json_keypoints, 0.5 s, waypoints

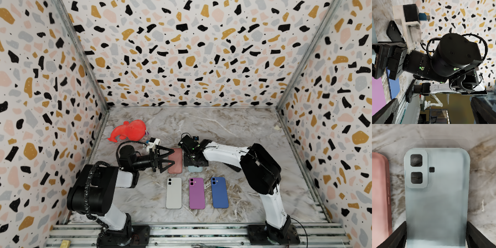R 331 4 27, 34 3 -94, 2 -100 -2, 74. L 271 117 177, 19 -98 -1, 2 0 100, 93. Camera -136 61 893, 64 -1 -77, -1 -100 1
{"right": {"points": [289.6, 0.8, 139.7, 330.2, 51.2, 28.3, 331.6, -42.9, 26.0]}, "left": {"points": [248.8, 234.9, 177.9, 272.5, 116.9, 233.6, 269.7, 117.0, 120.8]}}

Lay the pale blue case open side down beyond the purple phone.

{"right": {"points": [289.3, -1.2, 130.6, 329.4, 42.1, 17.4, 329.2, -45.4, 17.6]}, "left": {"points": [248.9, 236.1, 178.5, 272.0, 118.4, 235.8, 271.3, 118.0, 121.8]}}
